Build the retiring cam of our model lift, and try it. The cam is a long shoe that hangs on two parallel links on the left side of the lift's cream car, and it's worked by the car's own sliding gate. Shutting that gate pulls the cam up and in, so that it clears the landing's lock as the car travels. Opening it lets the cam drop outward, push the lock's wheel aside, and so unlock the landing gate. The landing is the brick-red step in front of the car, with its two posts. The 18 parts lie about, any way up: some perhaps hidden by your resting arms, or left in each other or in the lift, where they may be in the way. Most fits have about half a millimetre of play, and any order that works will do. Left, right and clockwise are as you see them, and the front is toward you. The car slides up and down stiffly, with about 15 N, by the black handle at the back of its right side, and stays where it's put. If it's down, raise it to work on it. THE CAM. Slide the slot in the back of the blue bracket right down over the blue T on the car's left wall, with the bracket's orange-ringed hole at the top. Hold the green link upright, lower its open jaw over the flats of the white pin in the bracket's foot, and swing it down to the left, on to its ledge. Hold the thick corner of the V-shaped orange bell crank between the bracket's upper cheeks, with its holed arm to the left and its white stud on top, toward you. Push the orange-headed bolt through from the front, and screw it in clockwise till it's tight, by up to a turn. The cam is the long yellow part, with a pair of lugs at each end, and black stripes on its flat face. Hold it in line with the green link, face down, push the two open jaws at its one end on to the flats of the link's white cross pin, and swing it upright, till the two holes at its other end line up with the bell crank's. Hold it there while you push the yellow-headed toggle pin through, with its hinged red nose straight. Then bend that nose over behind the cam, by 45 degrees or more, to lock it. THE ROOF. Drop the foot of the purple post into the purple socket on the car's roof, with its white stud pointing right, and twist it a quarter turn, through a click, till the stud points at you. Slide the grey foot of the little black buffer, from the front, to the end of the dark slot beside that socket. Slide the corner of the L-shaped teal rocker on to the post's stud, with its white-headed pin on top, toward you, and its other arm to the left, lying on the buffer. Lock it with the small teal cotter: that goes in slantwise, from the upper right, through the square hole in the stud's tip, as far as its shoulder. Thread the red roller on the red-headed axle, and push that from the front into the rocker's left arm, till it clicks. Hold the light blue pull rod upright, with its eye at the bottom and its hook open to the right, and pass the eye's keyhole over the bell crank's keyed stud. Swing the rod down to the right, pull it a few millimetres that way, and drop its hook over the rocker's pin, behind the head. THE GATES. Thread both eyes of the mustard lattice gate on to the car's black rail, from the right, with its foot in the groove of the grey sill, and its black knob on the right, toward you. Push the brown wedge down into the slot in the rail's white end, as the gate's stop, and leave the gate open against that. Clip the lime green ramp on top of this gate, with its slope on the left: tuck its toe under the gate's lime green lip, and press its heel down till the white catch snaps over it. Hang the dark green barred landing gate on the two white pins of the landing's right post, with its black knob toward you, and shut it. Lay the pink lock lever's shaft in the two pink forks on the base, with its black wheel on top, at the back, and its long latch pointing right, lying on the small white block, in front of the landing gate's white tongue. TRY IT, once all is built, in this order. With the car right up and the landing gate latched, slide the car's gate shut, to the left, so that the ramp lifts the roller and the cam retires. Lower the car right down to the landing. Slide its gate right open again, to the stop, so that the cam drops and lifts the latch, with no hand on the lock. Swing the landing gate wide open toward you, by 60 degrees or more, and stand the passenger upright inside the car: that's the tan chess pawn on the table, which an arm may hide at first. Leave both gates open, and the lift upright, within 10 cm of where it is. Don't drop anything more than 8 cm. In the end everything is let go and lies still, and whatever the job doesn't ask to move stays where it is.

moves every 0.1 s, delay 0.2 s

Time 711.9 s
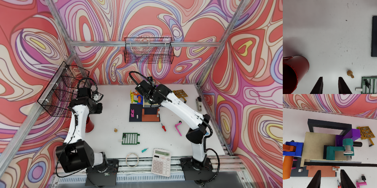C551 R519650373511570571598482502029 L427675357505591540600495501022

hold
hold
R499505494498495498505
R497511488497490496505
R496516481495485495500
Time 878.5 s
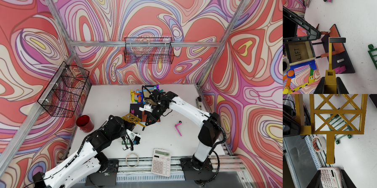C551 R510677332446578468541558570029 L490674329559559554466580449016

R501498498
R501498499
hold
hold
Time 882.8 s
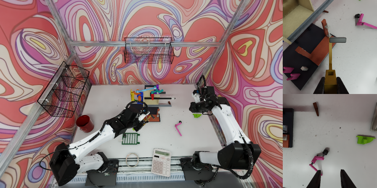C551 R590674359491591541600507506029 L506681343555569546561504421016

R506505505501504498500 L509493515496494493490
R504504503500503498500 L509492513497496494490
R502502502 L509493513498497495490
L508493513498497495490
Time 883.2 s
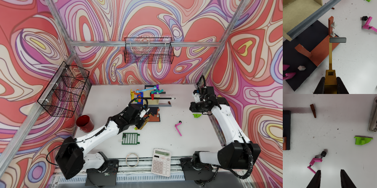C551 R591675360494591542600505503029 L506684346554571545567497426016

L508494512498497496490
L508494512498497496490
L508493511499498496490
L506491509500499496490
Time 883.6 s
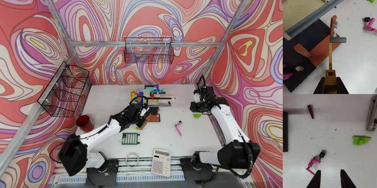C551 R592675360496591542600504501029 L507686348553573543569492428016

L505489508501500496490
L505488507502500497490
L506488507502500497490
L506488506502500497490
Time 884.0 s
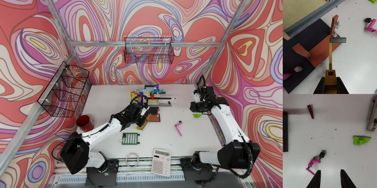C551 R592675360496591542600504501029 L507687349553573543570490429016

L505490505
L503495503
hold
hold
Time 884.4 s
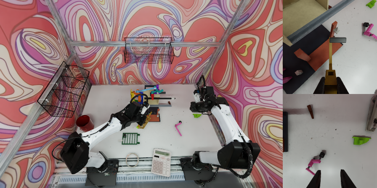C551 R592675360496591542600504501029 L509684350555571544570490429016

hold
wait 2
R490500497505495499500
R480501495510490498500
R469500493515485498500
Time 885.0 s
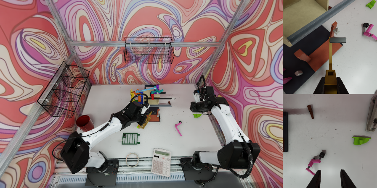C551 R592676360496591542600504501029 L509684350555571544570489429016

R465493495520482497500
R464489500524482497500
R465490502525482497500
R465491502525482497500
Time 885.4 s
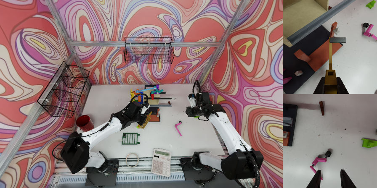C551 R582679355489586550598501518029 L509684350555571544570489429016

R465489503525482496500
R464487503525482497500
R464486503526482497500
R465487503526483498500
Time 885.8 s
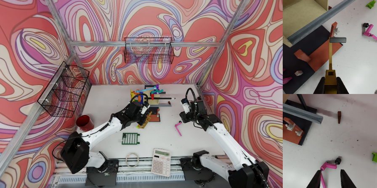C551 R570681352480576562593494537029 L509684350555571544570489429016

R465486502526483498500
R464485502527483498500
R464483502527483499500
R464482501527483499500
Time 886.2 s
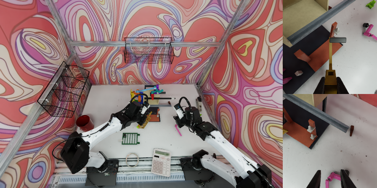C551 R559683350469565570583483553029 L509684350555571544570489429016

R464481501527483500500
R463480501528483500500
R463480500528483501500
R465479500527484501500
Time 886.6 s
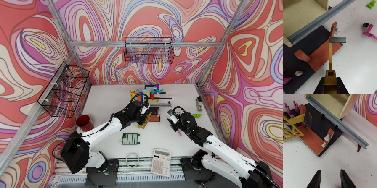C551 R548685347457553573570469564029 L509684350555571544570489429016

R466480501526485502500
R470481507521489502500
R475482511517493503500
R480481512513495504500
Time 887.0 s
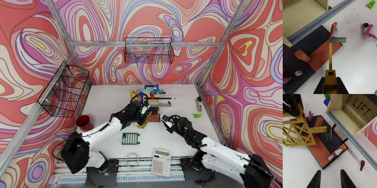C551 R538686346446542573558456568029 L509684350555571544570489429016

R484481511511497505500
R486482510509497505500
R487483510508498505500
R488482510507498505500
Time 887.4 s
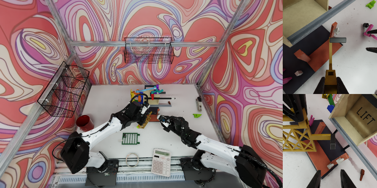C551 R535687349445539574556452567029 L509684350555571544570489429016

R488480510507498506500
R488479511507498506500
R488478510508498506500
R490478508507498505500
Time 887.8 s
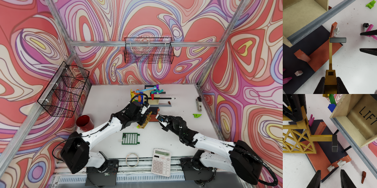C551 R533688351445539574556452567029 L509684350555571544570489429016

R491477506507498505500
R492477505507499505500
R493478504507498505500
R494480504506499505500
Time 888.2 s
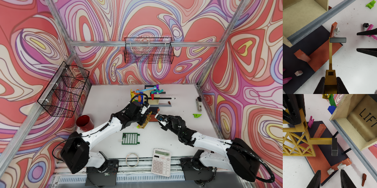C551 R532688352444537574556451567029 L509684350555571544570489429016

R494481504506499504500
R495483503505499504500
R496487502504499503500
R498494501
